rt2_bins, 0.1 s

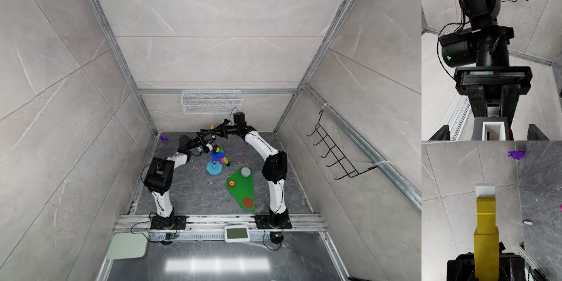R 476 39 298, 14 95 -27, -16 -25 -96, 17. L 430 48 308, 34 -92 18, -13 -24 -96, 67. Camera -122 65 910, 65 -1 -76, -1 -100 0

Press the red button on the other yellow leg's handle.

0 128 128 128 128 128 128 255 128 128 128 128 128 128 74
